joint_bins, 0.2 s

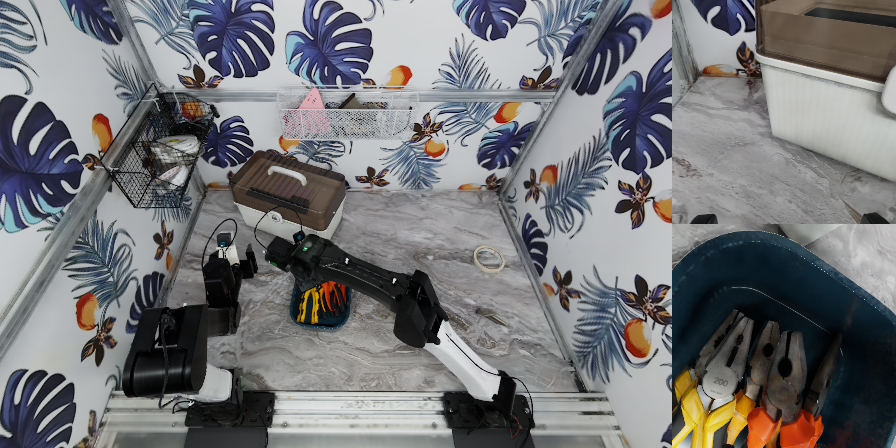R joints 61 144 139 -78 29 36, 321 101 99, 47 -14 -87, 32 -90 31, 35. L joints 6 83 18 53 0 0, 379 338 133, 97 9 -23, 10 -100 0, 63. Camera -134 61 882, 63 0 -78, 0 -100 1

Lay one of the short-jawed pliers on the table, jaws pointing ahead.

125 132 125 130 128 129 95 128 128 128 128 128 128 174
